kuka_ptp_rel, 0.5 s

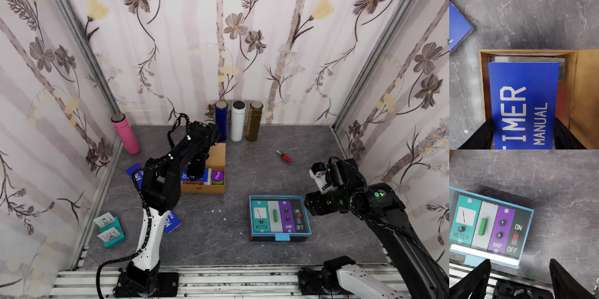R joints 13 56 63 -72 0 -1, 202 -252 210, 39 10 -91, 25 -97 0, 68. L joints -23 131 118 -86 -12 -113, 393 174 92, -3 27 -96, 100 -3 -4, 64. Camera -116 62 882, 62 -2 -78, -1 -100 1

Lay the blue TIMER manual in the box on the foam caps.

R: GRIP(67.8)
L: PTP_REL {A1 0.12, A2 0.02, A3 -2.72, A4 2.72, A5 -0.05, A6 0.22}
L: GRIP(57.2)
